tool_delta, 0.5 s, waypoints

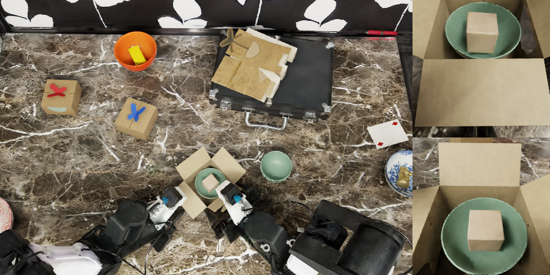R 15 917 251, -60 38 71, 76 0 65, 83. L -83 926 221, 62 59 51, 64 -1 -77, 8. Camera 939, -2 92 40, 100 2 0

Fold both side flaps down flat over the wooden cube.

R501499499500500500497 L539497495500498498499
